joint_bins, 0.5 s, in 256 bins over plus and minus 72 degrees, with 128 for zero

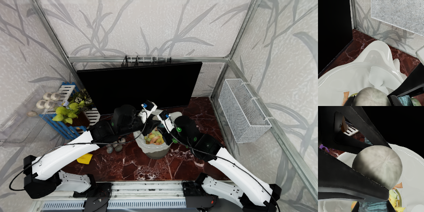R joints 47 55 66 -40 0 0, 213 -78 335, 60 64 -48, 73 -69 0, 23. L joints -56 79 83 -29 1 -4, 236 -54 371, 50 -77 -40, -82 -56 6, 39. Camera -122 -65 894, 65 -1 -76, -1 -100 0

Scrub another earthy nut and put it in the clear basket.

128 128 128 128 128 128 0 140 127 128 126 139 134 0
